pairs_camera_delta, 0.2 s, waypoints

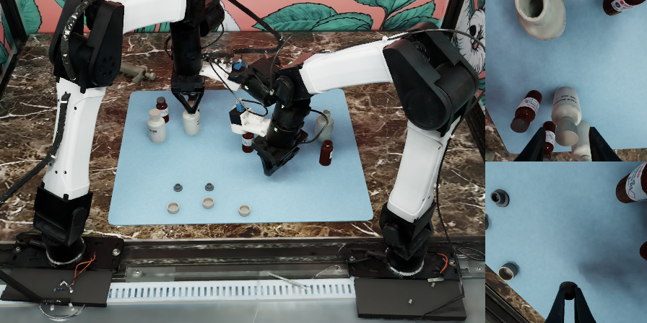R 56 14 1110, -18 66 73, 62 -50 61, 10. L -109 -130 1198, 1 71 71, -2 71 -71, 43. Camera 862, 0 -69 -72

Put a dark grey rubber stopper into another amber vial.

R: position x=-15 y=-68 z=-32 rotation rx=+16.2 ry=-33.6 rz=+12.4 grip=-10 | L: position x=+38 y=-21 z=-67 rotation rx=-4.7 ry=+12.1 rz=-31.2 grip=+8
